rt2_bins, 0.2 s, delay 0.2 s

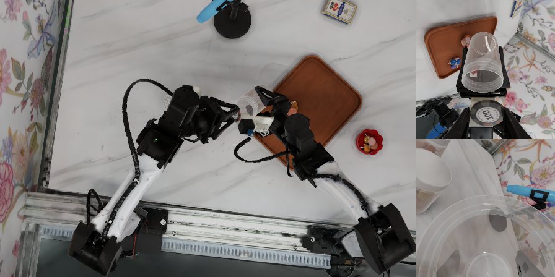R 357 5 153, 63 67 -38, 66 -21 72, 63. L 299 66 234, 34 -78 -53, 66 -20 72, 39. Camera 131 116 1333, 9 0 -100, 11 -99 1

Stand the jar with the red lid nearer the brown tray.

0 128 127 127 128 128 127 195 128 128 128 128 128 128 170
